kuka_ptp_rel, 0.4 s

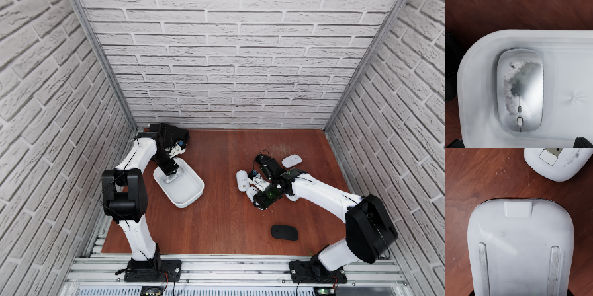R joints 32 88 58 -45 -12 -7, 251 -110 77, 9 29 -95, 64 -75 -17, 56. L joints 1 108 89 -59 5 49, 405 303 106, 20 -8 -98, -73 -68 -9, 83. Camera -118 60 881, 63 -1 -77, 0 -100 1

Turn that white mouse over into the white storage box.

R: PTP_REL {A1 -4.82, A2 -1.72, A3 -1.35, A4 4.53, A5 -15.89, A6 3.41}
R: GRIP(49.2)
L: PTP_REL {A1 0.22, A2 -8.56, A3 -9.34, A4 7.19, A5 11.94, A6 -11.44}
L: GRIP(83.0)
